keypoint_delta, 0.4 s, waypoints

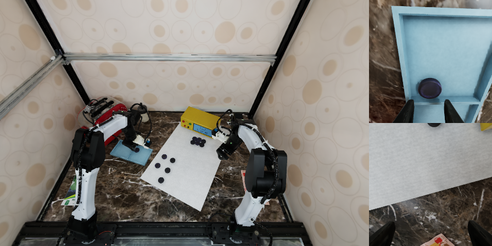R 231 738 466, -12 99 11, 69 0 72, 93. L -276 807 537, 0 100 -2, -29 -2 -96, 37. Camera 845, 1 74 67, 100 -2 0

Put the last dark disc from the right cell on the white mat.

R500500500497500497503499503 L503508498499501506500500496
